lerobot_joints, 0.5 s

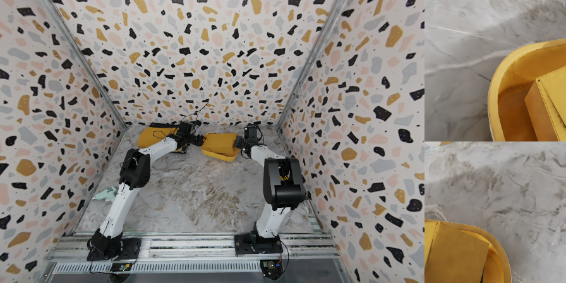R joints 1 105 67 -4 -1 17, 497 -297 113, 74 2 -67, -17 -96 -22, 52. L joints -29 148 121 -13 15 -4, 568 -59 67, 54 -59 -60, -59 -77 22, 52. Camera -62 -91 791, 64 -3 -77, -3 -100 2
{"right_j1.pos": 0.8, "right_j2.pos": 105.5, "right_j3.pos": 66.7, "right_j4.pos": -3.9, "right_j5.pos": -0.8, "right_j6.pos": 17.1, "right_grip.pos": 54, "left_j1.pos": -29.4, "left_j2.pos": 147.7, "left_j3.pos": 121.4, "left_j4.pos": -13.1, "left_j5.pos": 15.1, "left_j6.pos": -4.4, "left_grip.pos": 54}

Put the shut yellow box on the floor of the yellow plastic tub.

{"right_j1.pos": 1.6, "right_j2.pos": 110.2, "right_j3.pos": 60.5, "right_j4.pos": 3.0, "right_j5.pos": -3.9, "right_j6.pos": 16.3, "right_grip.pos": 55, "left_j1.pos": -29.6, "left_j2.pos": 149.1, "left_j3.pos": 117.5, "left_j4.pos": -3.5, "left_j5.pos": 16.8, "left_j6.pos": -3.4, "left_grip.pos": 55}
